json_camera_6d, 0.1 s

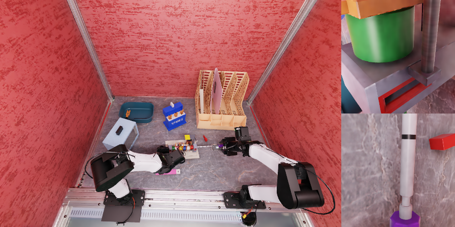R 314 201 900, -31 19 93, -6 -98 18, 35. L -55 217 873, -17 -21 96, -2 98 21, 31. Camera 872, 2 -63 -77
{"right": {"position": [0.314, 0.201, 0.900], "rotation": [-0.949, -0.001, -0.314, -0.059, -0.982, 0.181], "gripper": 0.035}, "left": {"position": [-0.055, 0.217, 0.873], "rotation": [0.985, -0.013, 0.174, -0.025, 0.977, 0.210], "gripper": 0.031}}

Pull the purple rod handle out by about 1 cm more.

{"right": {"position": [0.312, 0.198, 0.905], "rotation": [-0.951, -0.012, -0.308, -0.044, -0.984, 0.173], "gripper": 0.034}, "left": {"position": [-0.042, 0.217, 0.876], "rotation": [0.991, -0.036, 0.132, 0.009, 0.980, 0.201], "gripper": 0.038}}
